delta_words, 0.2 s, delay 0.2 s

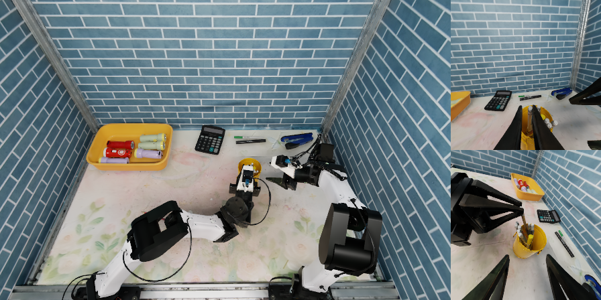R 167 711 491, -81 43 40, 29 -30 91, 56. L 75 692 491, 12 -16 98, 99 4 -11, 16. Camera 888, 0 77 64, 100 0 0

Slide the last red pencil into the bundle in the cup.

R tipaway 0 open 1 L left 21 up 16 near 28 tipnear 7 cw 7 tipleft 12 close 1
